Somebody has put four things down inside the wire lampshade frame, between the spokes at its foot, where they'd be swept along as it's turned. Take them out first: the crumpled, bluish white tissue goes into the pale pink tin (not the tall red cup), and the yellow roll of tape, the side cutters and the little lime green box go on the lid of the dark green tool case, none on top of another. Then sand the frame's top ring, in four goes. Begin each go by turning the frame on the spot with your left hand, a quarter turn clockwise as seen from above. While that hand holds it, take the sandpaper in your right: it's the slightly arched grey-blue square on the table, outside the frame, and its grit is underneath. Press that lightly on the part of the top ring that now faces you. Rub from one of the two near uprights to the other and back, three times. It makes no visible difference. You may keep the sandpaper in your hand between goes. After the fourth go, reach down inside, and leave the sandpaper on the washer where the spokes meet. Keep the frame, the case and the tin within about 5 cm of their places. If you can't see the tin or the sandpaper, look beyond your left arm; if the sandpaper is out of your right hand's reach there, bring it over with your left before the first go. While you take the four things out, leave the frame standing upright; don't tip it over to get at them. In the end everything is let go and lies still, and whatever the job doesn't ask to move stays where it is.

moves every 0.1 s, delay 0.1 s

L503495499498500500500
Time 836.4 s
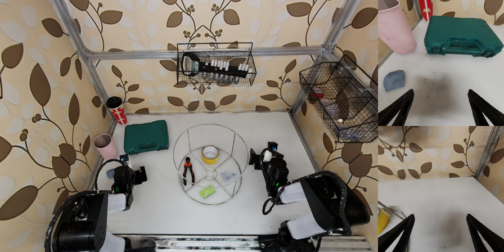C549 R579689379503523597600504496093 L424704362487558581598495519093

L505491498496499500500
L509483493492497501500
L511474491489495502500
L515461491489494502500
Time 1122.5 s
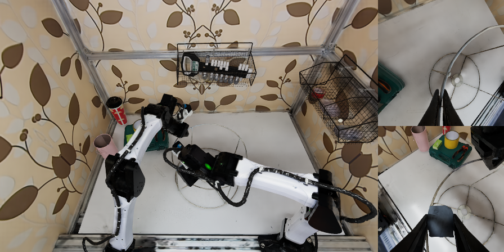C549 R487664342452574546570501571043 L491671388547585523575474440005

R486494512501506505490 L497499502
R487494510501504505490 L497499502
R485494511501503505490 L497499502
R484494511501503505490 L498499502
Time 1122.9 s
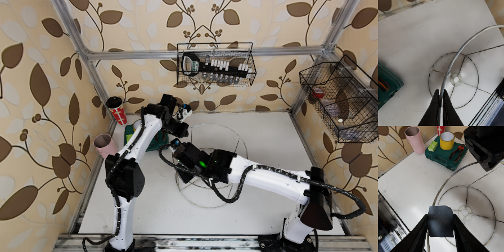C549 R485664345454575549574502567043 L490671388548585523576473441005

R486496506500501504490 L498499502
R489498500499499503490 L499499502
R490498498499497503490 L499499502
R490498498500497503490 L499499502
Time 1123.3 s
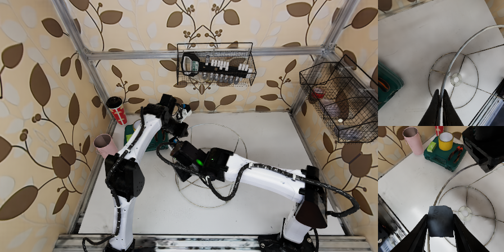C549 R484664346456575549576502566043 L490671388548585523576473441005

R490498498500497503490 L499499502
R490498499500497503490
R490498499500498504490
R500500500500500500490
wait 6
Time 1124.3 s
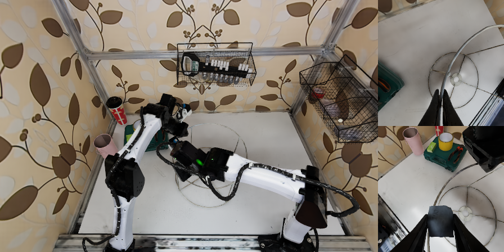C549 R484664346455575549576502565043 L490670388548585523576473440005

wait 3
R499507486498494498490
R497514472496489496490
R497520462494485495490
R507520457491480491490
R515520451488474487490 L500500502
R519517449485469483490 L501499504
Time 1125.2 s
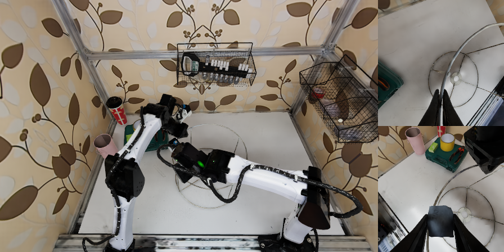C549 R484664345454574549573500569043 L490671387547586521576472441005

R523515446482466480490 L502498507503499499496
R523512445482464480490 L501498509504499500496
R522511445483463482490 L501498509504499500496
R525510453488467487490 L501498508504500500496
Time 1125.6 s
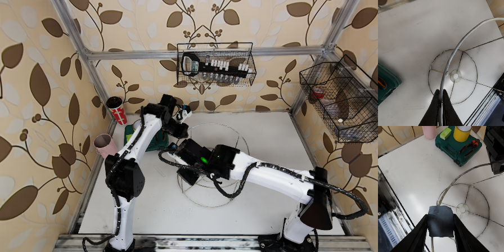C549 R488663339455583535555495583043 L490671386548586520576471442004

R528509458490472492490 L501499507504500500496
R525509461491478494490 L500499507504500500497
R527509462491482494490 L499500506503501500497
R524509466491484494490 L498500505503501500497
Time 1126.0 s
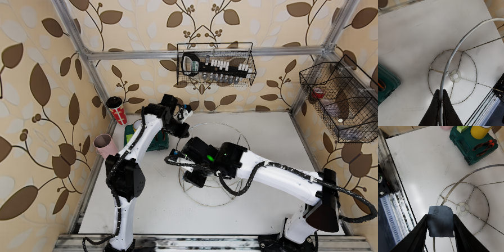C549 R493663334454585525538494592043 L491670386548585521576471442004

R524509470492486495490 L497501504503501501497
R524509471492488495490 L497501504
R522508472492490495490 L497501503
R522508474492491495490 L497502502
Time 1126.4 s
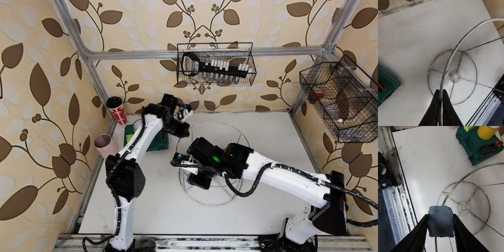C549 R496664332453586521531494595043 L492670387549585522576471442004

R521508476492492495490 L497502501
R522508476492492495490 L497502501
R522508476492493495490 L497501501
R520508478493494495490 L497502500
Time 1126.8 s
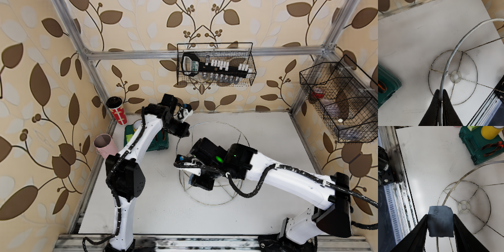C549 R498664330452586519527494596043 L492670387549584522576472442004

R518508480493495495490 L497502500
R516508481493496495490 L497502499
R515508481493496495490 L497501499
R515508481493496495490 L497501499
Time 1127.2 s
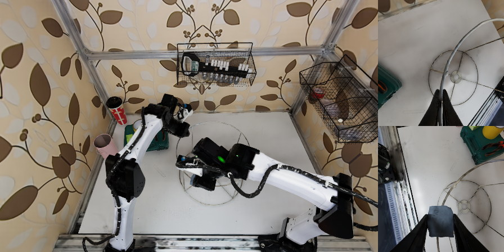C549 R499664330452586518526494596043 L492670388549584523576472441004

R515508481493496495490 L497501499
R515508481493496495490 L497502499
R514508482494497495490 L497501499
R512508484494497495490 L497501499
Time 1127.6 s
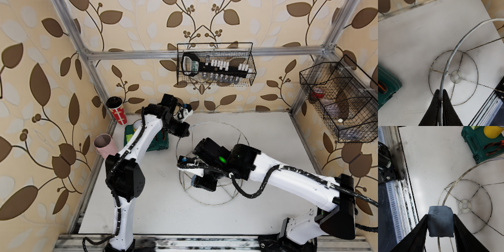C549 R500664329452586517525495597043 L492670388549584523576472441004

R510508489495498495490 L497501499
R508507491496499495490 L497502499
R508507491496499495490 L497501499
R512506491496494495490 L497501499
